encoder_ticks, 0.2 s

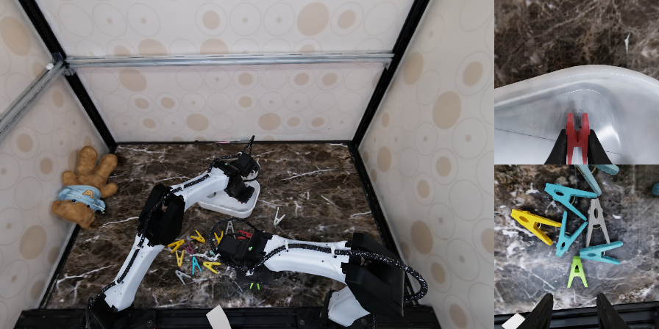R joints 66 87 52 -53 7 73, 123 -85 68, 13 -1 -99, -13 -99 -1, 44. L joints -40 144 121 -48 -2 -5, 434 -50 24, 27 -19 -95, -57 -82 0, 18. Camera -123 -63 883, 64 0 -77, -1 -100 0
2797,3033,2641,1443,2131,2880,44,1591,3683,3427,1497,2031,1995,18

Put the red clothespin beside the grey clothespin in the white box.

2797,3032,2641,1438,2129,2879,43,1594,3663,3419,1515,2024,1995,34
